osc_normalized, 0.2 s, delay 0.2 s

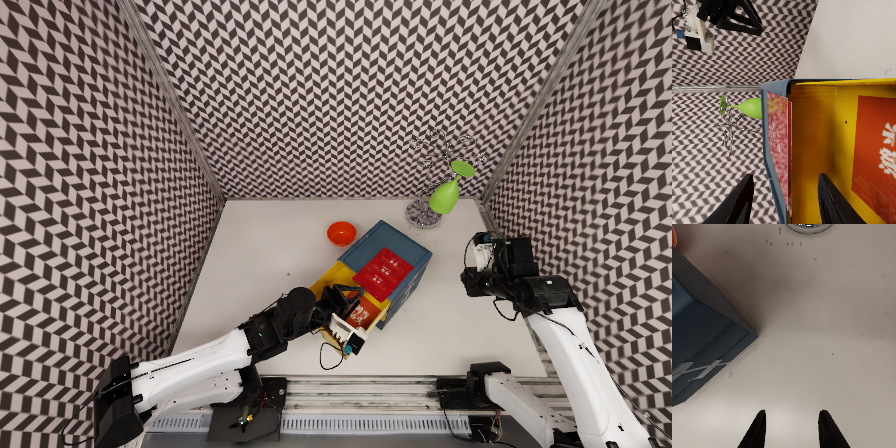R 234 -284 232, 56 6 -83, 9 -100 -1, 30. L 176 15 242, 49 -83 -27, -20 20 -96, 41. Camera -113 55 889, 63 2 -78, 1 -100 -2

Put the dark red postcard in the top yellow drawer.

[0.000, 0.000, 0.000, 0.000, 0.000, 0.000, 0.36, 0.000, -0.004, -0.020, 0.003, 0.006, -0.003, 0.14]
